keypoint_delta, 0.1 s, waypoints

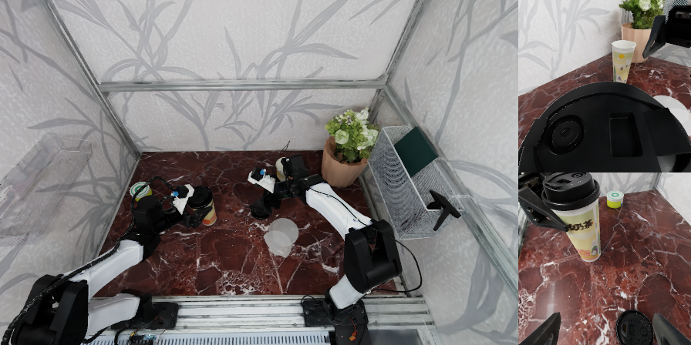R -19 684 455, -82 55 16, 20 1 98, 86. L -207 697 441, 71 24 66, 68 2 -74, 79. Camera 894, -1 77 63, 100 1 0

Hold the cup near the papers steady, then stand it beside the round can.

R537510497485490530516488531 L483495510486507523479514503
